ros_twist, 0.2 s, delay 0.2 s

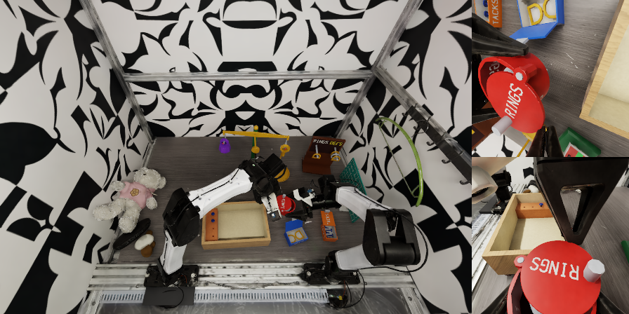R 221 -149 147, 1 94 -34, 100 -1 1, 66. L 246 -90 172, 7 -42 -91, -16 89 -43, 0. Camera -123 63 903, 62 -1 -78, -1 -100 0

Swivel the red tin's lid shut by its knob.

right_twist: {linear: {x: 0.000, y: 0.000, z: 0.000}, angular: {x: 0.00, y: 0.00, z: 0.00}}
right_gripper: {position: 0.055}
left_twist: {linear: {x: 0.009, y: -0.028, z: -0.002}, angular: {x: 0.00, y: 0.00, z: 0.00}}
left_gripper: {position: 0.000}
